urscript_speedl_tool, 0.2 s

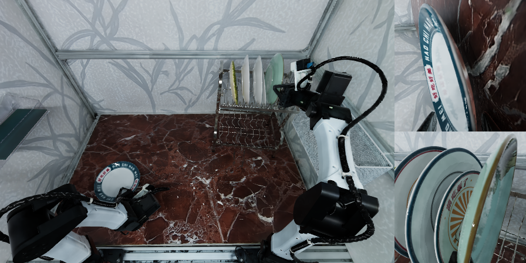R 293 401 539, -43 26 86, 90 12 42, 6. L -314 772 286, -53 46 72, 26 89 -37, 40. Camera 799, 0 77 64, 100 0 0

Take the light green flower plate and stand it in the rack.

speedl(in_tool([-0.020, 0.001, 0.003, 0.00, 0.00, 0.00]), a=5) # right
rq_move(255) # right
speedl(in_tool([0.000, 0.000, 0.000, 0.00, 0.00, 0.00]), a=5) # left
rq_move(146) # left
